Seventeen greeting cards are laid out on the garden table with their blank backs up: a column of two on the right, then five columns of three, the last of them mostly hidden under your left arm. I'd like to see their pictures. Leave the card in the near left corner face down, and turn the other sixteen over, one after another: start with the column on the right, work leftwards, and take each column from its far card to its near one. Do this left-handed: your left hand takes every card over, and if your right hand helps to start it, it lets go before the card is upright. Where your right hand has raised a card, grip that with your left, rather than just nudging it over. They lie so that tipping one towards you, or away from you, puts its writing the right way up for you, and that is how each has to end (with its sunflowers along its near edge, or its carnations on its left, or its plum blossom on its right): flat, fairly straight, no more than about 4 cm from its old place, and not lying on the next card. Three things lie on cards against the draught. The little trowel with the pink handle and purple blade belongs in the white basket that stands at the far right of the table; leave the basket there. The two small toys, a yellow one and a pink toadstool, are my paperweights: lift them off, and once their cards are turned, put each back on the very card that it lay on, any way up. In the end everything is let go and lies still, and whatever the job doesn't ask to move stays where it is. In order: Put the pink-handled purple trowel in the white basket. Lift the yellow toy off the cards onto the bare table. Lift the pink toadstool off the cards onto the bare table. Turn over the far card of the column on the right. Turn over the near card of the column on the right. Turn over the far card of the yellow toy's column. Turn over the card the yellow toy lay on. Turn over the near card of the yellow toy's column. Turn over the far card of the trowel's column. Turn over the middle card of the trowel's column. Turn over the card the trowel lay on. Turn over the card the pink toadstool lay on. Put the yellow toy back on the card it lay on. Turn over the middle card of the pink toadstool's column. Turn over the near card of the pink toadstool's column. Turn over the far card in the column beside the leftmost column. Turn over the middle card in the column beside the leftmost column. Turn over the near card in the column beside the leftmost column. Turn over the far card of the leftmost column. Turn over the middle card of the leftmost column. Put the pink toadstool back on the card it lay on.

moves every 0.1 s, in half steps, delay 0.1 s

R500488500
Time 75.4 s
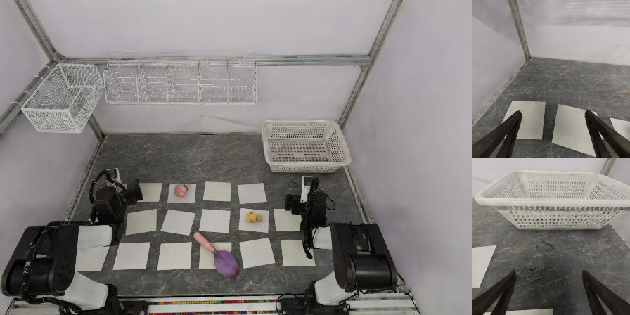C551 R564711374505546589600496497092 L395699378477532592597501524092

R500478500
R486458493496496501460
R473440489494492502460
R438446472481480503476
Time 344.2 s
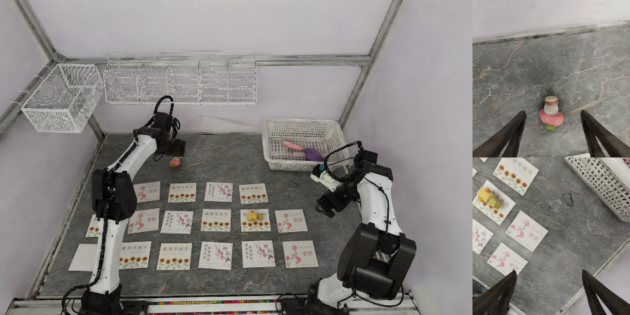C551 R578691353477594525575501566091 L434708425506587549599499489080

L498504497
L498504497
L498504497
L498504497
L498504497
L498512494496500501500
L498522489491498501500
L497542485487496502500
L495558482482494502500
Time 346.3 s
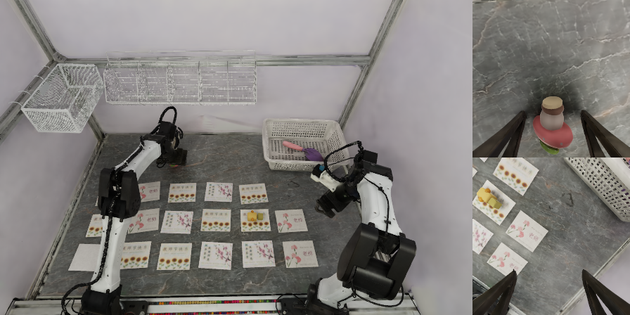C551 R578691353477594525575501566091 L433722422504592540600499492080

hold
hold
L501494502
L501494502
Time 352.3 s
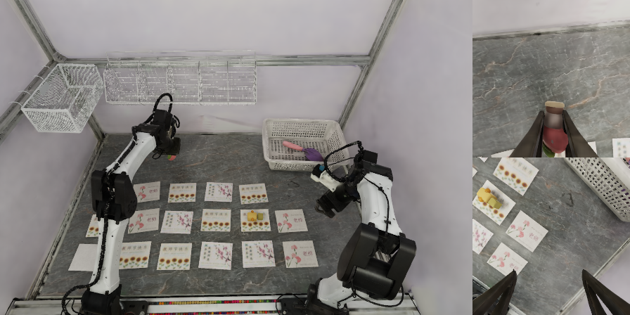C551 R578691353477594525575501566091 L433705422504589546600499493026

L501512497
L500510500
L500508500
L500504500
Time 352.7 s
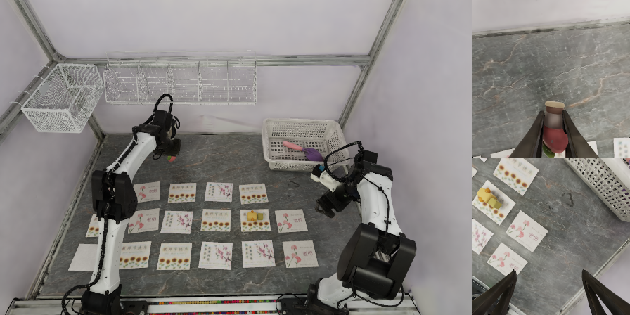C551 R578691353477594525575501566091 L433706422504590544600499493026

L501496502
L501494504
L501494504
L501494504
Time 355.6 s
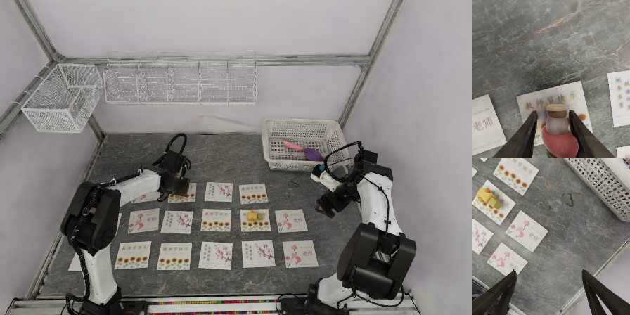C551 R578691353477594525575501566091 L445720385507591540598501482046

L499510491
L499510491
L500508493
L501504497
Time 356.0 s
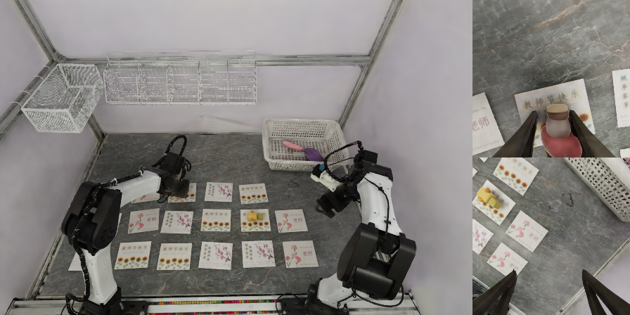C551 R578691353477594525575501566091 L444721384507592539598500482047

L502492499
L502484499
L499460498
L500434500
L497398492502500499523
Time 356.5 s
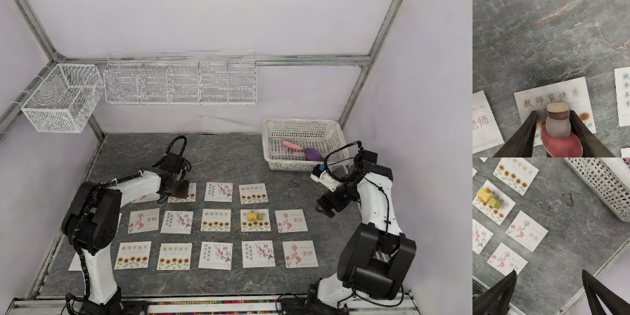C551 R578691353477594525575501566091 L444721383506593537598501483047

L495366486506500498523
L489354466506500498512
L485358452
L484392448
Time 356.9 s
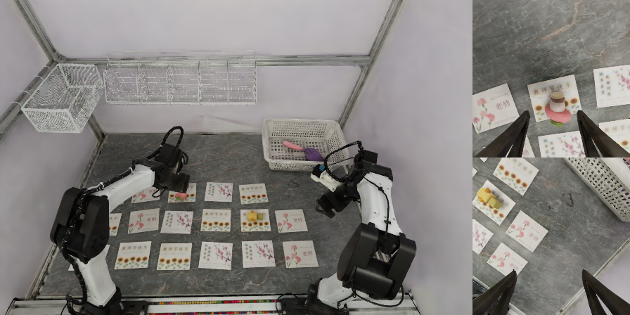C551 R578691353477594525575501566091 L443704381507591540599500483069

L484424448
L491454462
L496468476
L500474486
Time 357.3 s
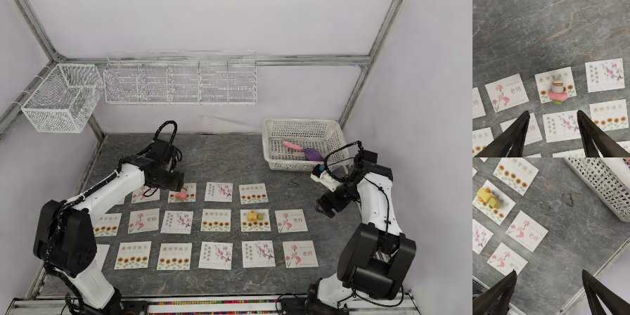C551 R578691353477594525575501566091 L441697376506592539599500483069

L500474490
L503474493
L501472494
L502474496
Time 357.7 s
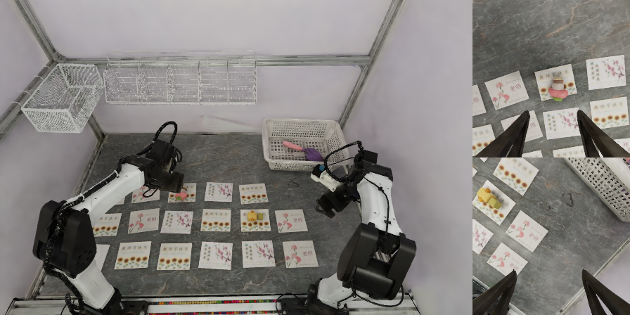C551 R578691353477594525575501566091 L441697374506592538599501483069

L503476501
L502484503
L502494503
hold
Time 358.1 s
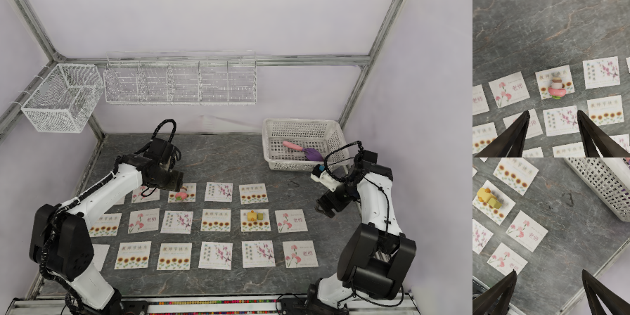C551 R578691353477594525575501566091 L441694374507592540599500483069

hold
hold
hold
hold
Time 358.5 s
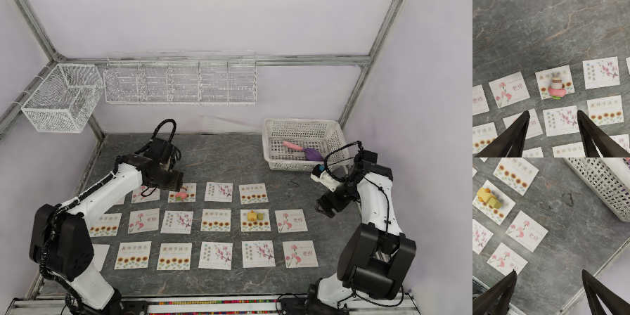C551 R578691353477594525575501566091 L441694374507592540599500483069

hold
hold
hold
hold
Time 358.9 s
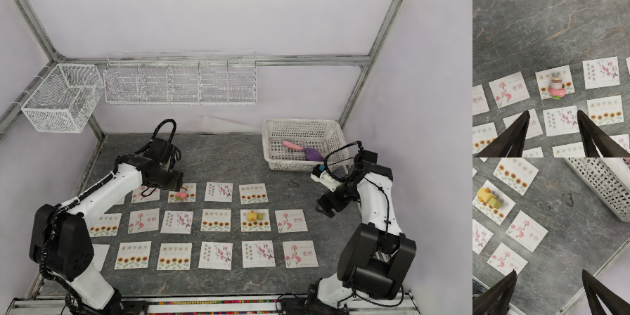C551 R578691353477594525575501566091 L441694374507592540599500483069

hold
hold
hold
hold
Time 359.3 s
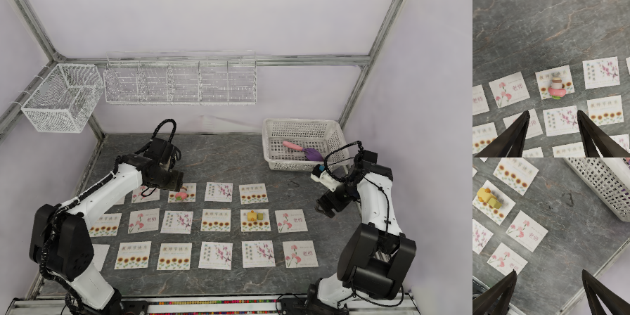C551 R578691353477594525575501566091 L441694374507592540599500483069

done
